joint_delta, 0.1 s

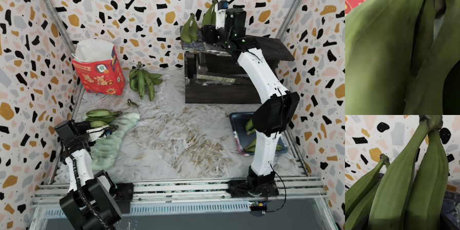R joints 15 115 124 -26 0 6, 573 -142 392, 92 26 -29, 24 -97 -9, 74. L joints 33 49 20 -9 18 105, 258 413 114, 79 15 -59, -58 -9 -81, 60. Camera -179 46 851, 56 -2 -83, -3 -100 0

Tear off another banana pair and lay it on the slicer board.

R500499496508500500493 L500497508528494491494
